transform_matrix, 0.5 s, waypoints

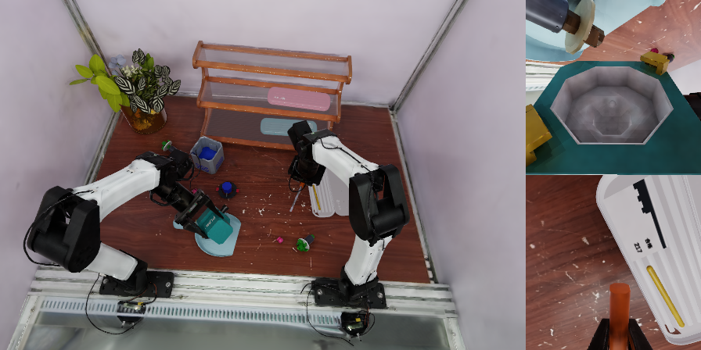R 335 -174 65, 12 -4 -99, -37 -93 -1, 12. L 145 94 131, -38 -74 -56, 73 -61 31, 58. Camera -135 -40 883, 51 0 -86, 4 -100 2
right matrix: 0.920 -0.371 0.124 0.335 -0.368 -0.929 -0.042 -0.174 0.131 -0.007 -0.991 0.065; gripper: 0.012
left matrix: 0.568 0.728 -0.383 0.145 0.290 -0.613 -0.735 0.094 -0.770 0.307 -0.560 0.131; gripper: 0.058

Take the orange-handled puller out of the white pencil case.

right matrix: 0.398 -0.915 0.074 0.305 -0.908 -0.404 -0.110 -0.066 0.130 -0.024 -0.991 0.042; gripper: 0.000
left matrix: 0.947 0.307 0.098 0.178 0.311 -0.794 -0.522 0.090 -0.083 0.525 -0.847 0.148; gripper: 0.017
